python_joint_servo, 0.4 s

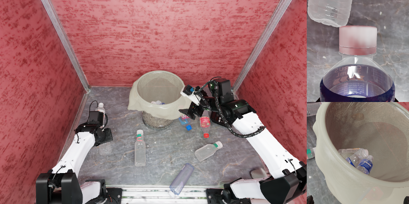R joints 22 80 83 -40 -25 -39, 342 -94 320, 52 65 -55, 85 -43 30, 89. L joints 2 70 46 -46 -3 -17, 260 323 99, 33 7 -94, 32 -95 4, 59. Camera -112 55 880, 63 0 -78, 1 -100 0
right.servo_j([0.382, 1.393, 1.440, -0.690, -0.440, -0.672])
right.gripper.move(0.089)
left.servo_j([0.036, 1.230, 0.803, -0.798, -0.057, -0.299])
left.gripper.move(0.059)

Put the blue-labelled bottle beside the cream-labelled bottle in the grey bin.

right.servo_j([0.345, 1.373, 1.418, -0.865, -0.483, -0.862])
right.gripper.move(0.090)
left.servo_j([-0.073, 1.206, 0.970, -0.895, -0.108, -0.390])
left.gripper.move(0.018)
